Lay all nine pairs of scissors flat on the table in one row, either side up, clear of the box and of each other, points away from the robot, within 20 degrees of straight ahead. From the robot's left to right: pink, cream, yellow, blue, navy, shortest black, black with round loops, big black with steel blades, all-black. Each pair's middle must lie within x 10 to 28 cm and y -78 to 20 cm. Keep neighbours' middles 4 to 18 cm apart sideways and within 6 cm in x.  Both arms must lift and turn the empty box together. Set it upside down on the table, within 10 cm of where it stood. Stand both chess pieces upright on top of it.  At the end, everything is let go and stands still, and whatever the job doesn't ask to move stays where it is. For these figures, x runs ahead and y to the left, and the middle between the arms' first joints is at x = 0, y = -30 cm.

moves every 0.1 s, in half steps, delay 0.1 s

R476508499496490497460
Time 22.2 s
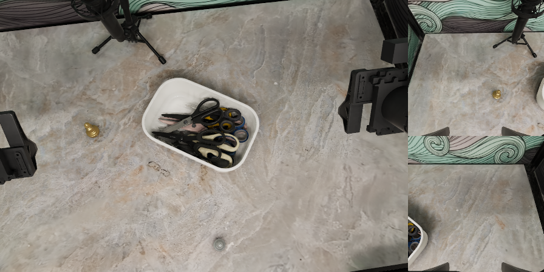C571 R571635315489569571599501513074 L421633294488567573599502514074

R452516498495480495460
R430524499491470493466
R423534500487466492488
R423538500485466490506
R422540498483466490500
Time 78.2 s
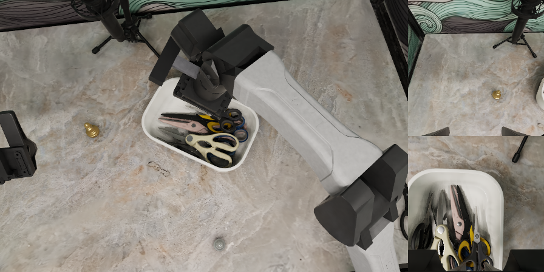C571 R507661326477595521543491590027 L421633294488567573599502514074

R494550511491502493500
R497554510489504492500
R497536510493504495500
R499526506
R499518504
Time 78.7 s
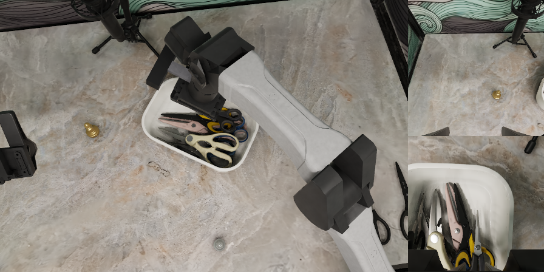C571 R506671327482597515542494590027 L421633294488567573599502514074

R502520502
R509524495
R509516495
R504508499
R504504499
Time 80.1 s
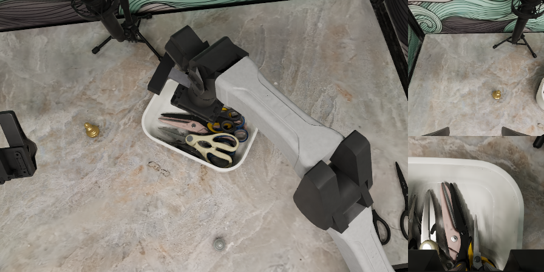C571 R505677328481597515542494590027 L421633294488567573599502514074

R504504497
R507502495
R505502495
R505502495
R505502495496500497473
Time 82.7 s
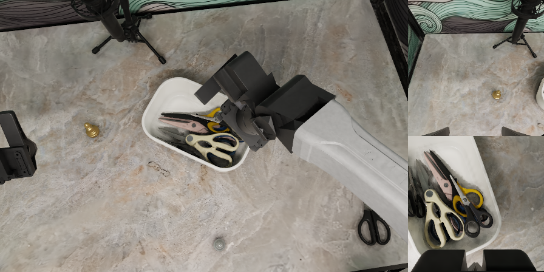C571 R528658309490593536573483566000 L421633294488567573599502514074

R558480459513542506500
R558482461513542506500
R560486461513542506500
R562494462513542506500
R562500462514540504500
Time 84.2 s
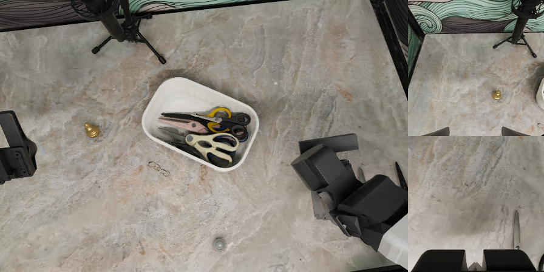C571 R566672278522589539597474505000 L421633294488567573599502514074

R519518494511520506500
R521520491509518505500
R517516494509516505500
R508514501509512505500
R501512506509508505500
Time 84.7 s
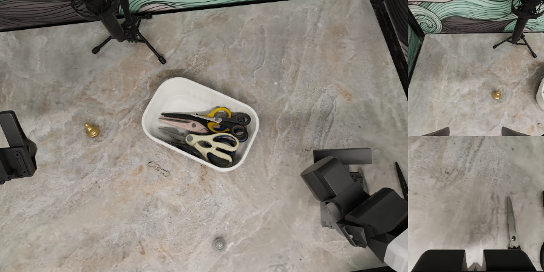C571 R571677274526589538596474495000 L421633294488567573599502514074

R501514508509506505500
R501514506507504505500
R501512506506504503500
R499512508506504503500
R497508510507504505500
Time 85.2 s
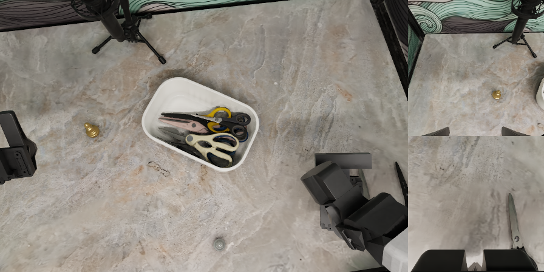C571 R572680273526588539597475493000 L421633294488567573599502514074

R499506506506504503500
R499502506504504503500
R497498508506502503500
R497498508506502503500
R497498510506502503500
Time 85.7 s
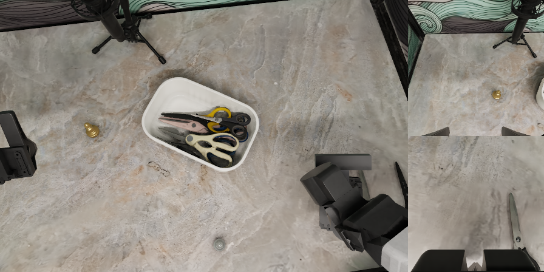C571 R572681273526588539596475492000 L421633294488567573599502514074

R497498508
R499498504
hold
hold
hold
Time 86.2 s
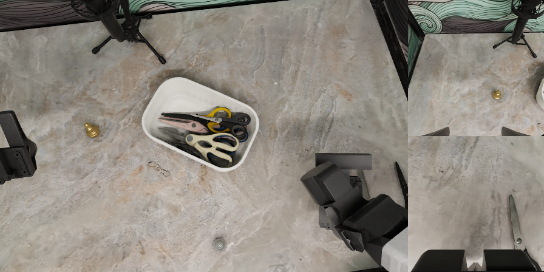C571 R572681274526588541597476491000 L421633294488567573599502514074

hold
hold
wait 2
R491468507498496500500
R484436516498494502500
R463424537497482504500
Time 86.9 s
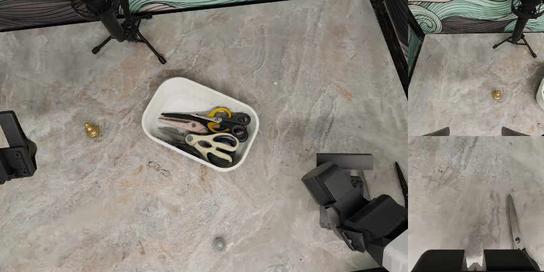C571 R572680274527588539596475491000 L421633294488567573599502514074

R440428557499470506500
R435448550492460503500
R432462541486454500500
R426464541484448502528
R424462542484446502528
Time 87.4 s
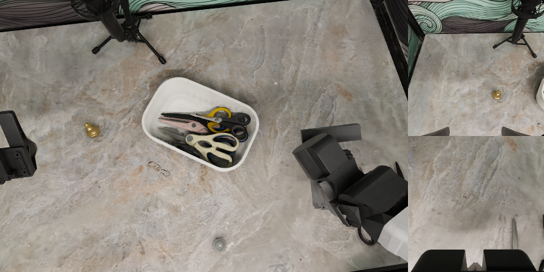C571 R563668284520588542597476506003 L421633294488567573599502514074

R424462542484446502522
R422462542484444502500
R422466542484444502500
R420466542483444504500
R420472542483442504500
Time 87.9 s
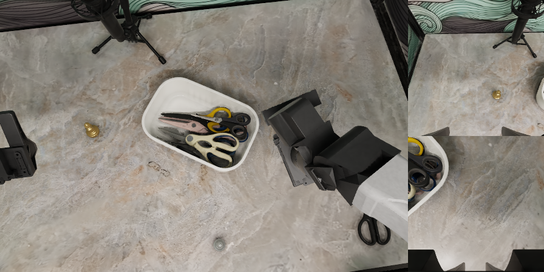C571 R551661294508592539591477534029 L421633294488567573599502514074

R416478543483442504500
R416488543484440502500
R414494543484440502500
R416500543484440502500
R414504543485442504500
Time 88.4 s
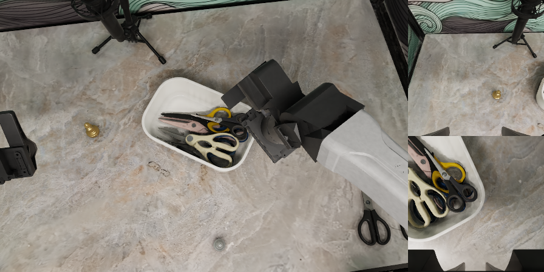C571 R538658305498594533577481561029 L421633294488567573599502514074

R414508543485442504500
R414510541485442504500
R434508526487454504500
R439508522489458505500
R443506519489460505500
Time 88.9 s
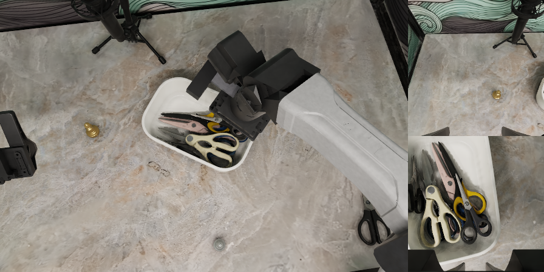C571 R526659315489597524557486581029 L421633294488567573599502514074

R438508524491462505500
R450512512492468503500
R455512508492472503500
R457510506492474503500
R457510508492476503500
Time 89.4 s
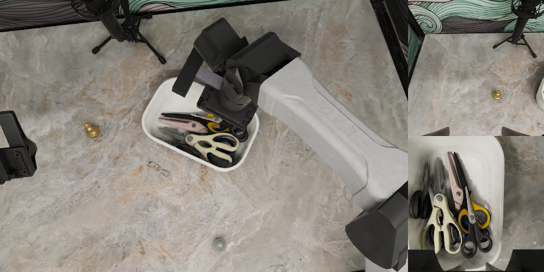C571 R520660319486597519544489589029 L421633294488567573599502514074

R461510505492478503500
R461512503494478503500
R463510503494480503500
R464510501494480503500
R466512499494482503500
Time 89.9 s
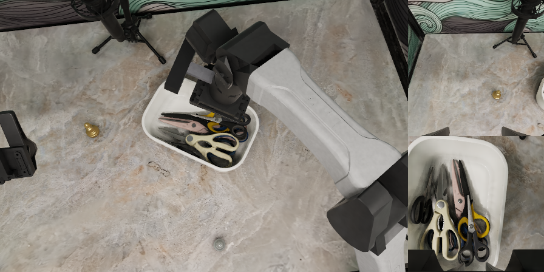C571 R516660322484597516537491593029 L421633294488567573599502514074

R471512494494484503500
R475512491494488503500
R477512491494490501500
R477512491494490501500
R477512491494490501500
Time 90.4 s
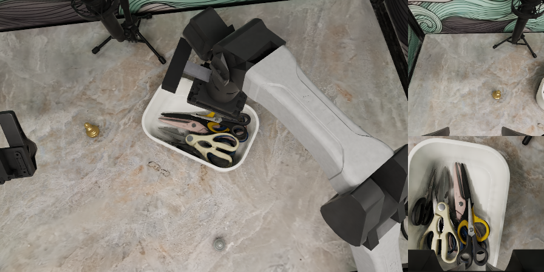C571 R515660323483598514534492594029 L421633294488567573599502514074

R481510491496492501500
R489506494498496502500
R496500497
hold
hold
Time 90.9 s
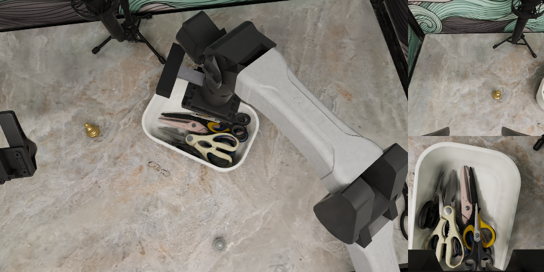C571 R512661322482598511530494595029 L421633294488567573599502514074

hold
R497514506494500503500
R495528509489498505500
R490542511483496506500
R495550509479496507500
R501534510485500506500
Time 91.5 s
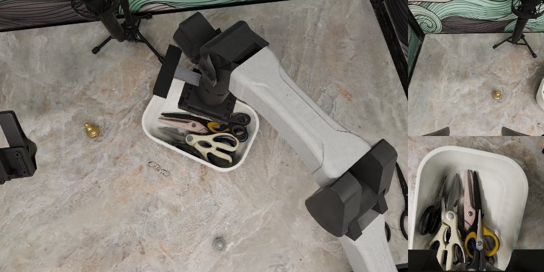C571 R509666322480598506528500596029 L421633294488567573599502514074

R505528507492502503500
R505522505496502501500
R508524501494500499500
R510530499494500497500
R512534500495502495500
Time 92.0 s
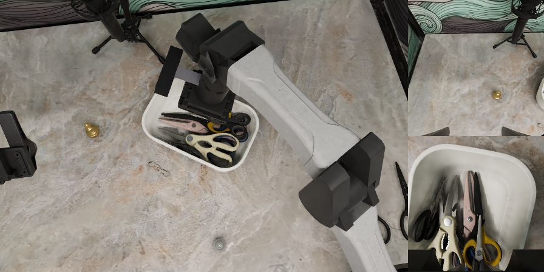C571 R509670323477597501527505596029 L421633294488567573599502514074

R512538502495502495500
R512538502495502495500
R512532500495502495500
R512530502495502495500
R509528505496502497500
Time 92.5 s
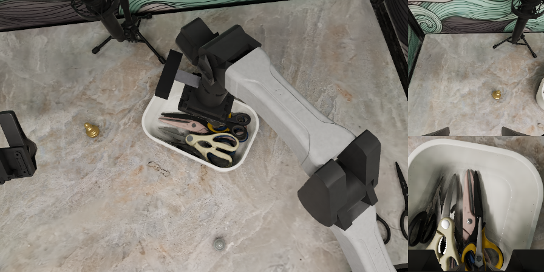C571 R508673323478597500527506596029 L421633294488567573599502514074

R509524505
R510520503
R512518502496504497500
R512518502497504496500
R512518500497504496500
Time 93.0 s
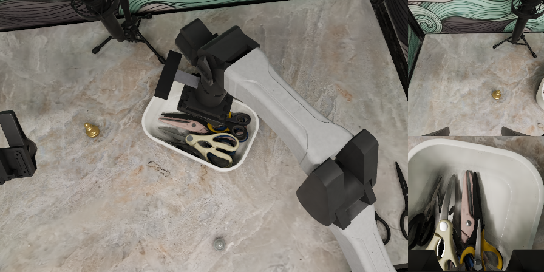C571 R508674324477597500526506596029 L421633294488567573599502514074

R512516500496504497500
R510512501
R506504503
hold
hold
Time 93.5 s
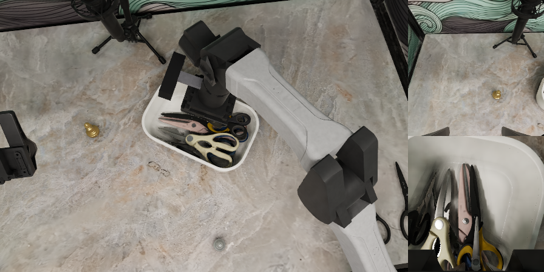C571 R510676324479598499528507596029 L421633294488567573599502514074

hold
R498498500500500500471
R498498500500500500471
R498498500500500500484
R498498500500500500484
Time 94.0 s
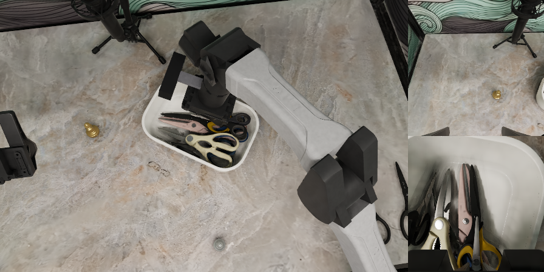C571 R510676324479598499528507596017 L421633294488567573599502514074

R498498500500500500484
hold
hold
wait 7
R497482504504500503490
R494466503506500503490
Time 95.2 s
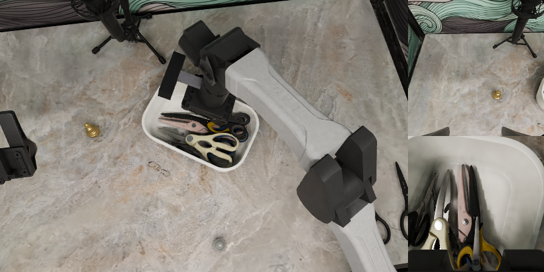C571 R510676324479598499528507596017 L421633294488567573599502514074

R491438507513500508490
R491420509519502513490
R502396502524506515490
R506362497531510522490
R529376478528522518490
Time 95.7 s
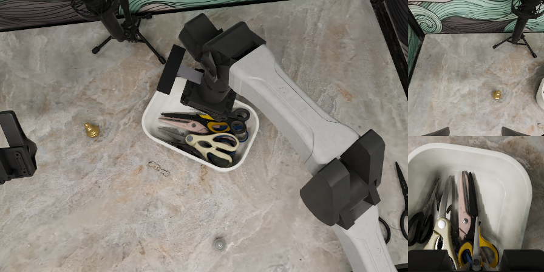C571 R509669325475597504529504596016 L421633294488567573599502514074

R552412460521532509490
R570460445510542499490
R576488442505546495490
R578492444503548494490
R578484448506548497490
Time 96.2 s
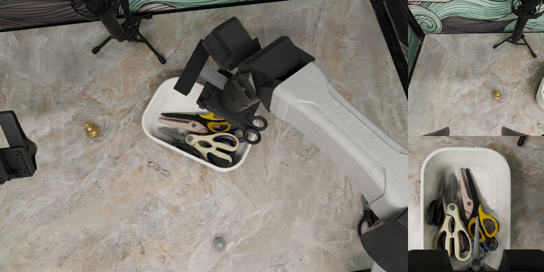C571 R517659316473595517547497588016 L421633294488567573599502514074

R577478452510550499490
R579478452510550499490
R581482452510552499490
R581486452508552497490
R581490450508550497490
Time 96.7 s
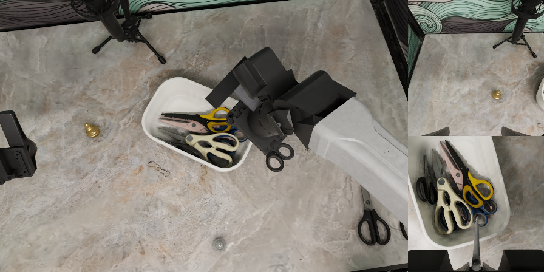C571 R531658305481595525569495572016 L421633294488567573599502514074

R579494452508550497490
R579500452510550497490
R577508454510550499490
R575518453510548497490
R573524455508546497490
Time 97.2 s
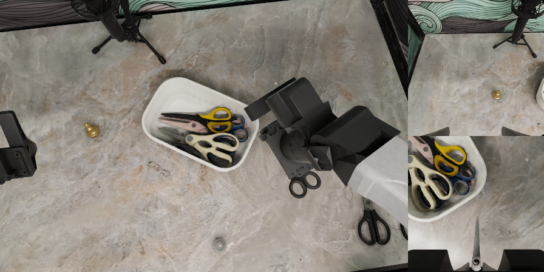C571 R545660294492595530586492550016 L421633294488567573599502514074

R571530455508544497490
R570534457508544497490
R568536457508544497490
R568536457508544497490
R566538456508544497490
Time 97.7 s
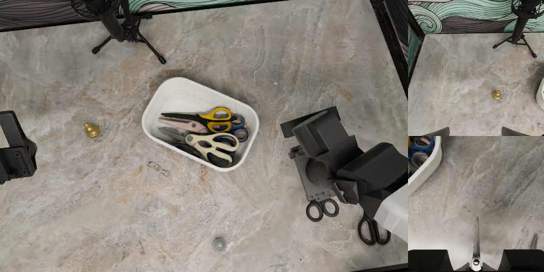C571 R557667284502595532596489526016 L421633294488567573599502514074

R564536458508542497490
R548526472508530499490
R541526477508526499490
R535528480508522499490
R535530476506522497490
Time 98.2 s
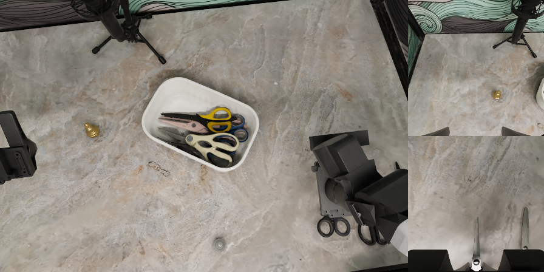C571 R566673277510594532599488506016 L421633294488567573599502514074

R533526480506518497490
R526524487508514499490
R519522492508510499490
R517522494506508499490
R515522494504506499490
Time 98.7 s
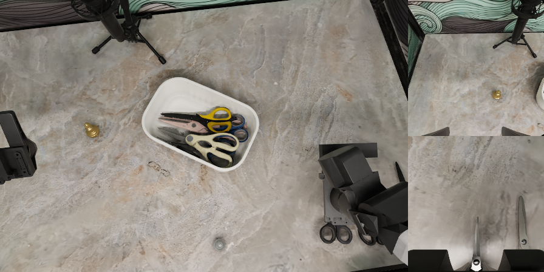C571 R570678274512594532599487498016 L421633294488567573599502514074

R515522494504506497490
R515524492503506496490
R515520492503506496490
R515516492
R513512492
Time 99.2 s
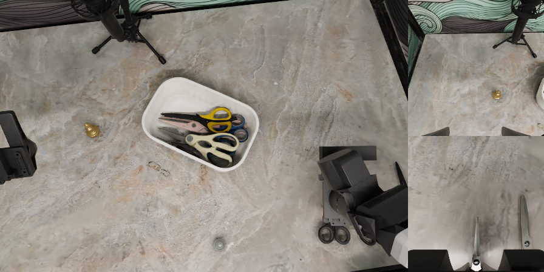C571 R570680274513594533599488497016 L421633294488567573599502514074

R513510494
R513510494
R513510494
R511506495
R506502499
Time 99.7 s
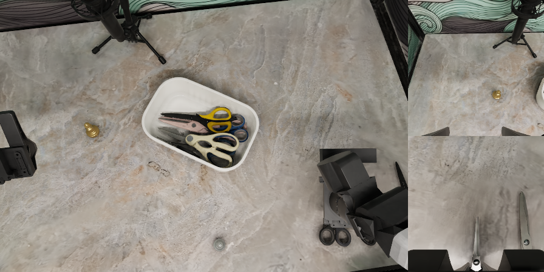C571 R571682273514594532599486496016 L421633294488567573599502514074

hold
hold
hold
hold
hold
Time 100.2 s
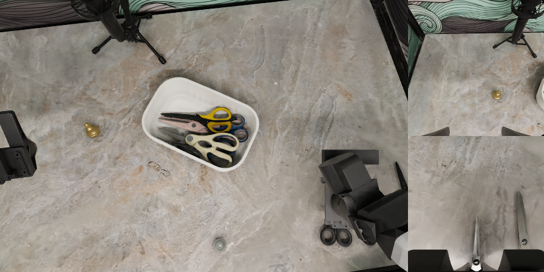C571 R572682273515593533599486495016 L421633294488567573599502514074

R497506504500484500490
R495512505500468502490
R496510501498470500538
R495508493494478499538
R493504495496486501533
R493502495496490503511
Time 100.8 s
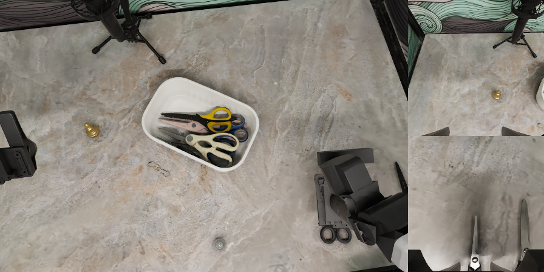C571 R572683275513592536599485503050 L421633294488567573599502514074

R493490495496490503500
R491478495496492503500
R492454497497494504500
R489430507501496504500
R475408525505494507500
